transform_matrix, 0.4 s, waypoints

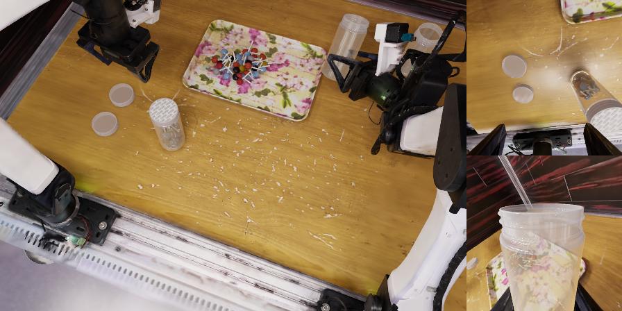R 455 -112 113, 54 83 -14, 74 -55 -40, 55. L 255 256 162, -2 0 -100, -16 -99 0, 76. Camera -97 -81 735, 40 15 -91, 34 -94 0
right matrix: 0.404 0.736 0.544 0.455 -0.113 -0.550 0.827 -0.112 0.908 -0.395 -0.139 0.113; gripper: 0.055
left matrix: 0.988 -0.156 -0.024 0.255 -0.156 -0.988 0.003 0.256 -0.024 0.001 -1.000 0.162; gripper: 0.076

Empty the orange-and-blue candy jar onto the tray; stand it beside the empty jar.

right matrix: 0.227 0.759 0.611 0.467 -0.073 -0.612 0.787 -0.179 0.971 -0.223 -0.083 0.097; gripper: 0.014
left matrix: 0.947 -0.322 -0.003 0.239 -0.322 -0.947 -0.004 0.226 -0.001 0.005 -1.000 0.168; gripper: 0.077
